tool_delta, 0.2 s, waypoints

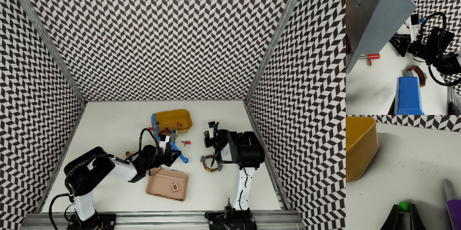R 196 878 572, -29 44 85, 95 0 32, 14. L 18 793 403, 84 27 46, 51 -66 -55, 12. Camera 892, -1 77 63, 100 1 0

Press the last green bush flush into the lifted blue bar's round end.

R530492477504492511486 L501500500500500500488
